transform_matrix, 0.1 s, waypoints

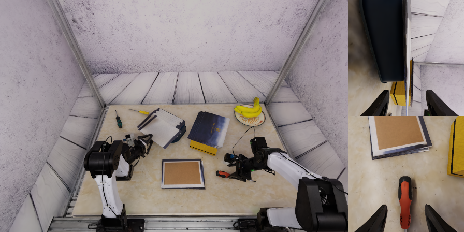R 229 -202 66, 12 59 -80, 98 -20 0, 54. L 405 202 84, 78 -62 -10, 8 -6 100, 49. Camera -130 58 880, 66 1 -75, 0 -100 -2
right matrix: 0.161 0.980 0.115 0.229 0.783 -0.198 0.589 -0.202 0.600 -0.005 -0.800 0.066; gripper: 0.054
left matrix: 0.625 0.077 0.777 0.405 0.781 -0.056 -0.622 0.202 -0.004 0.995 -0.095 0.084; gripper: 0.049

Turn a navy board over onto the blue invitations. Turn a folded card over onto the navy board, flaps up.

right matrix: 0.163 0.980 0.112 0.229 0.773 -0.197 0.603 -0.200 0.613 -0.011 -0.790 0.068; gripper: 0.056
left matrix: 0.623 0.071 0.779 0.405 0.782 -0.056 -0.621 0.202 -0.001 0.996 -0.090 0.084; gripper: 0.050
